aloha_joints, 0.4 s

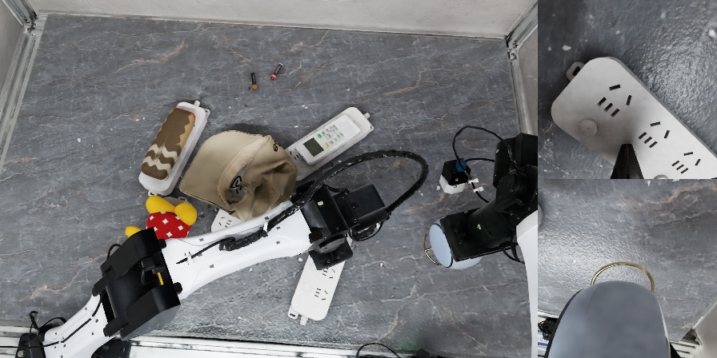R joints -11 81 68 -78 0 -28, 225 -351 144, 0 0 -100, 29 -96 0, 44. L joints -62 136 117 -63 0 3, 230 -139 45, 7 -13 -99, -91 -42 -1, 0. Camera 60 -44 841, 34 2 -94, 6 -100 0
[-1.090, 2.368, 2.050, -1.096, -0.006, 0.046, 0.00, -0.197, 1.409, 1.194, -1.358, 0.007, -0.490, 0.46]

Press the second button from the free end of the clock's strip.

[-1.115, 2.251, 2.012, -1.130, -0.008, 0.044, 0.00, -0.197, 1.409, 1.194, -1.358, 0.007, -0.490, 0.40]
